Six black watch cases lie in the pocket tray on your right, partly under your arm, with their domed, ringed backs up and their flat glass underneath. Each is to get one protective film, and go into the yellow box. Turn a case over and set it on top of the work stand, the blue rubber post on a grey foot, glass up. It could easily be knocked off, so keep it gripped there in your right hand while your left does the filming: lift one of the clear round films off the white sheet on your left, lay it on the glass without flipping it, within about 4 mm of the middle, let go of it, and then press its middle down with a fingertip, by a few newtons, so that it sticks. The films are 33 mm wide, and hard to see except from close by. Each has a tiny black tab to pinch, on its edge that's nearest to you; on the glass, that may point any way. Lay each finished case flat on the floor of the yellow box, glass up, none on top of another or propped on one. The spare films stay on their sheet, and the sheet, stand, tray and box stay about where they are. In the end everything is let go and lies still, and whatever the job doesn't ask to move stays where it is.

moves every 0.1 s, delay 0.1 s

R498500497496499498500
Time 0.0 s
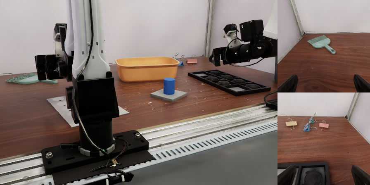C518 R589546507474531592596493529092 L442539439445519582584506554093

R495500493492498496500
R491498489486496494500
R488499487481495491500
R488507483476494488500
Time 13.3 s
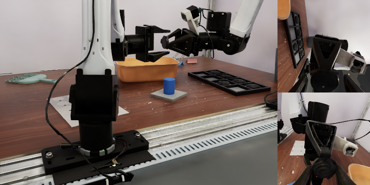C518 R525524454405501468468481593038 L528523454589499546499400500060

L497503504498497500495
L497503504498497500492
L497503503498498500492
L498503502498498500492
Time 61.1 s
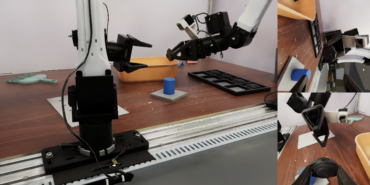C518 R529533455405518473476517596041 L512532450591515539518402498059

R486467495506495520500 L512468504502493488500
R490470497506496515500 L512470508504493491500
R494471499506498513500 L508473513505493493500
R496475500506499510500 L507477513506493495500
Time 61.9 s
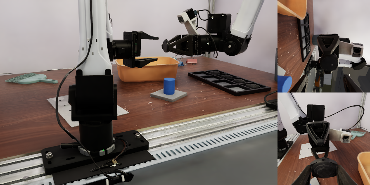C518 R526526454405503468469509595041 L519528450589505544502400506059

R498492500502500503500 L502484508506495498500
R499495500 L499484507506496499500
R500497500 L499484506507496499500
L499485505507497500500
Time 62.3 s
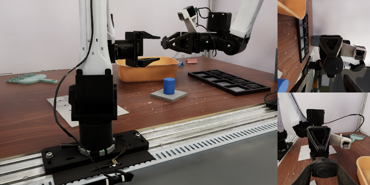C518 R525524454405501468468506595041 L520527451589503546500400508059

L499486505507497500500
L500488504506498500500
L500489503505499500500
L500491502504499500500
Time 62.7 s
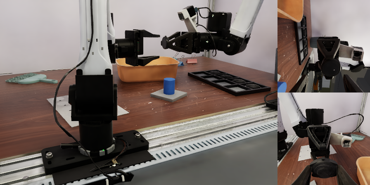C518 R525524454405501468468506595041 L520526452588502548500400505059

L500493501
L500494501
L500495500
L500496500
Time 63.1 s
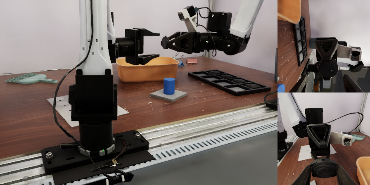C518 R525524454405501468468506595041 L520525452587501549500400502059

L500497500
hold
hold
hold
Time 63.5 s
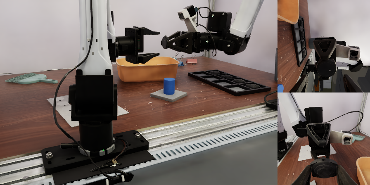C518 R525524454405501468468506595041 L520524452587500549500400501059

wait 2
R500501501500500500506 L506500503
L512500505
L516500506
L515502507
L512505507497499500500
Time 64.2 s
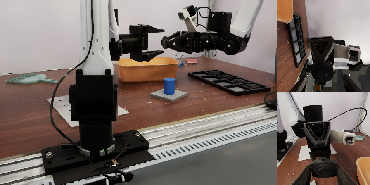C518 R525524454405501468468506595041 L524522453588499547500400499059

L511507508496498500500
L507509506496498500500
L503510505496498500500
L500510504497499500495
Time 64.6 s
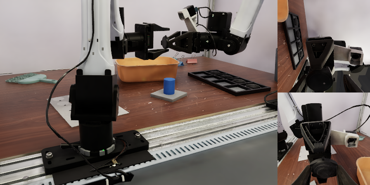C518 R525524454405501468468506595041 L528521454588499547500400499059

L499510504497499500495
L499510503497499500492
L499509503497499500492
L499507502497499500492
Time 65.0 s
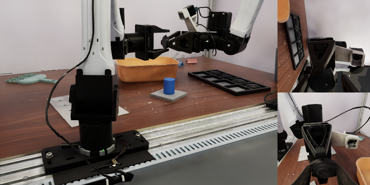C518 R525524454405500468468505595041 L528522455588500548500400500051

L499505502498500500492
L500503501499500500492
L500502500499500500492
L500501499500500500492
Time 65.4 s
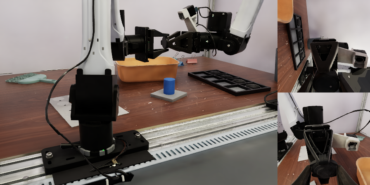C518 R525524454405501468468505595041 L528523455588500548500400502040

L500500499500500500492
L500500499500500500495
L500500499500500500506
R500500500500500499526
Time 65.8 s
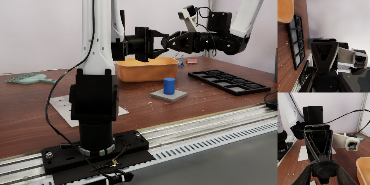C518 R525524454405501468468505595041 L528523455588500548500400502039

R500500500500500499526
R500500500500500499517
hold
hold
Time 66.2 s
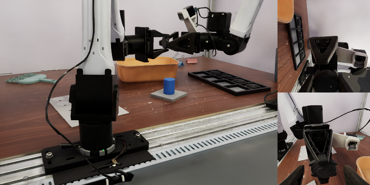C518 R525524454405501468468507595065 L528523455588500548500400502039

hold
R512498503
R524497507
R532510503502497499500 L491501496500500501500
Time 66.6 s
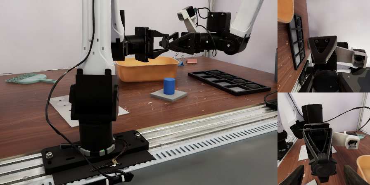C518 R526524455405502468468507595065 L528523455588500548500400502039

R534523494503493497500 L483501493499500502500
R527526486504491497500 L482500492499500503500
R521533481505489496500 L488499492499500507500
R518541479505488495500 L497500491498501511500
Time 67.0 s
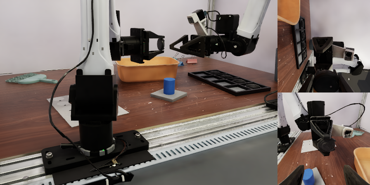C518 R535528456406504466466505594065 L523524455586503550501400505039

R517549478504488493500 L502505490496501514500
R514540482502491494500 L502507493496501512500
R514539482502491494500 L502510495494500516500
R515541481503490493500 L504512495492499520500
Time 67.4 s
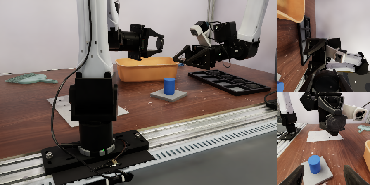C518 R538538451410511458457501590065 L523525452585514550511401508039

R513534484501492494500 L505510493490498524500
R511524487499494495500 L505510491490498526500
R507513491498496498500 L503516489488497528500
R505509494498497498500 L501521487486497528500
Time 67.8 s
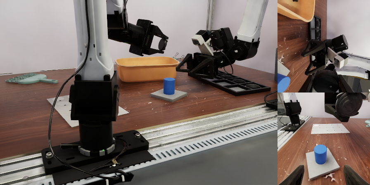C518 R540546448413516453453500588065 L525525451580534550531406515039

R504506495498498499500 L499521486486497529500
R504505495497498499500 L498517487487497529500
R503504496497498499500 L497513487488497529500
R503503497 L497512487488497529500
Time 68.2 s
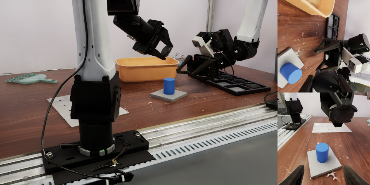C518 R541547447414517452451501587065 L528530448566559545553420527039

R502501498 L495513487488496529500
R501501499 L495516487487496529500
L493519487486495530500
L493519487485495530500
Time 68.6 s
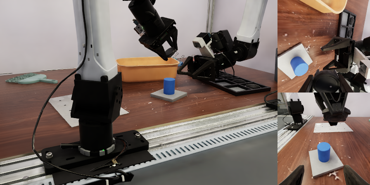C518 R541548447415516451450502587065 L530532446548578540571438535039

L492516486486494529500
L491514486486494529500
L489515485486493529500
L488516486486493528500
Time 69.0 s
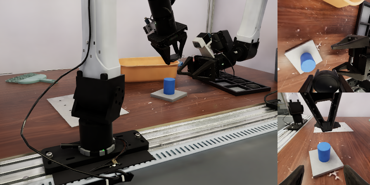C518 R541548447415516451450502587065 L532536444525591532583463541039

L486514487489494523500
L485512488491495518500
L485509491493496514500
L489508494495497512500
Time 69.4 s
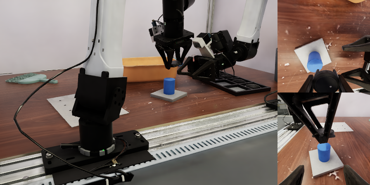C518 R542548447415516451450502587065 L531540442507597524587482547039

L492509495495498511500
L493510494495498510500
L493507495496498508500
L493503496497498507500
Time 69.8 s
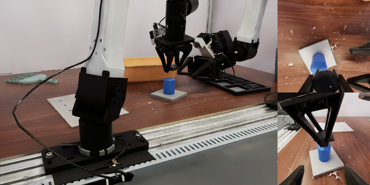C518 R542548447415516451450502587065 L530543441500598521587490548039

L493500496497499505500
L494500496497499505500
L495501496497499504500
L495501496497499504500
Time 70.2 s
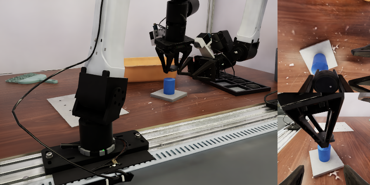C518 R542548447415516451450502587065 L530543441498598521587491549039

L495501496498500504500
L496500496498500503500
L498500497
hold
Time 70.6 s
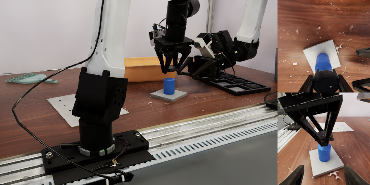C518 R542548447415516451450502587065 L529543440495598519587495550039

hold
hold
hold
L500506502499500500504
L500511502498500501500
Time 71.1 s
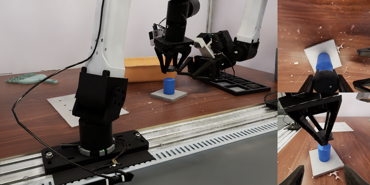C518 R542548447415516451450502587065 L529543440494598518587496550039

L499515502497500501500
L499515502497500501500
L499512502498500501500
L500512502498500501500
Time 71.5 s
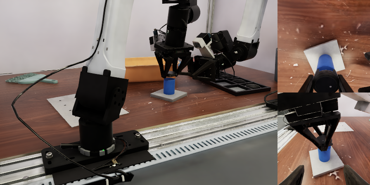C518 R542548447415516451450502587065 L528547440492599515587500550039

L500508502
L500505502
L500503502500500499527
L500503502500500499527
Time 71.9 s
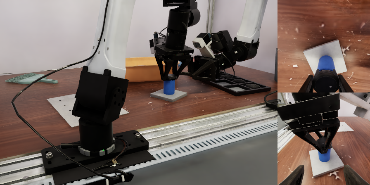C518 R542548447415516451450502587065 L528549440490599513587502550044

L500503502500500499517
L501503502
L500502501
L500502501
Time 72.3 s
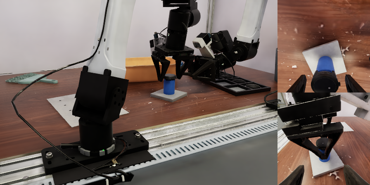C518 R542548447415516451450502587065 L529550440491599513587501550065

L500491501503500498500
L501481501505500496500
L497469500509500495500
L494457499513500493500
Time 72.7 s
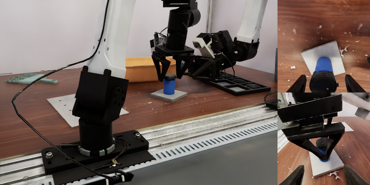C518 R542548447415516451450502587065 L529549441492599515587500550065

L480463494516499497500
L466477491516498502500
L458493488515498507500
L455499491515498509500
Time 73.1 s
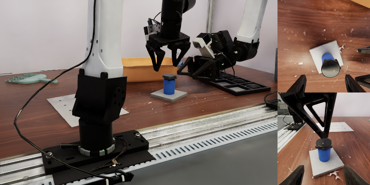C518 R542548447415516451450502587065 L523540437494596527586491550065

L456498493516498509500
L456496495517498509500
L456495496518498509494
L456496495518498510494
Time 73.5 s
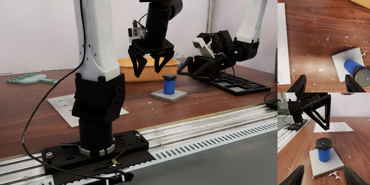C518 R542548447415516451450502587065 L509543431485592536585494552064

L456496495518498510488
R495500497 L455496495518498510488
R489501493 L455496496518498511488
R484502491 L456496496518499511488
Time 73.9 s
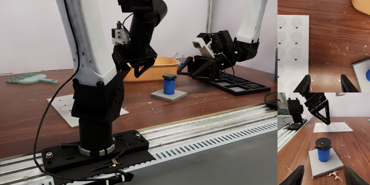C518 R541548447414516451451502587065 L495545427476585547584494553049

R479501488 L461504497518499511488
R477498491 L466510498517499511488
R478497493501502502500 L472513501516500510488
R482495498502503502500 L480505505514500507488
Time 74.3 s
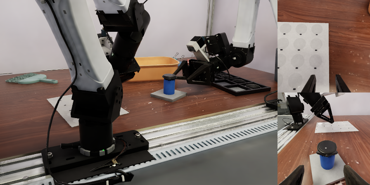C518 R536550442416517449449504586065 L483551422467576556584496555031

R483494500502503502500 L489501510514500505488
R484494501502502503500 L496500513513500503493
R485495500501502502500 L497504510511500503500
R488496500 L498505508509500503500
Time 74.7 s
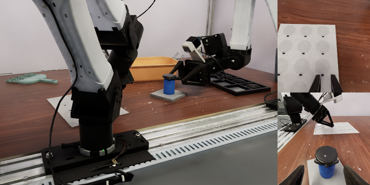C518 R532550440415517450450503587066 L479555422463570561584496554017

R490495500 L499502508509500502500
R491495501 L499498508509500501500
R490496500 L499495507508500501500
R489497499 L500494506506500501500
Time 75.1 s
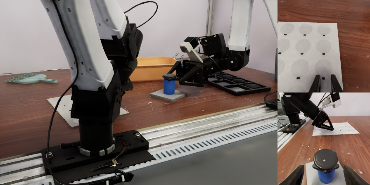C518 R530550439415517451451503587066 L478559422462567564584496554017

R488498498 L500494505505500501500
R488497498 L499495503504500501500
R491496500 L499495503504500501500
R493496502 L499495502503500501500
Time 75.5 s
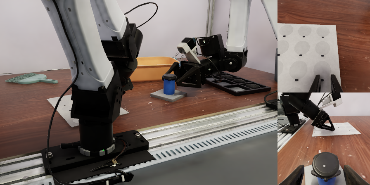C518 R528551438415518451451504587066 L478558423462566565584494554017

R495496503 L499496502503500501500
R495496502 L500496501
R495496502 L500498501
R496496502
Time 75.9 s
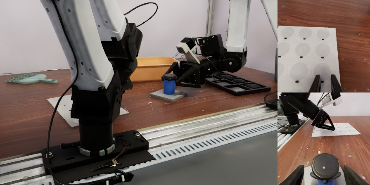C518 R528551438414518451451503587066 L478557423461564566584494554017

R496497501
R498498500
hold
hold
